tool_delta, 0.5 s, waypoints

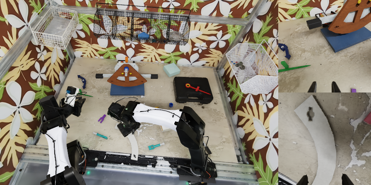R -35 808 308, -5 100 5, 81 2 59, 46. L -283 700 436, 37 41 83, 91 2 -42, 23. Camera 876, 2 82 57, 100 -3 0

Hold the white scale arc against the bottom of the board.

R487503506498493499501 L500500500500500500500
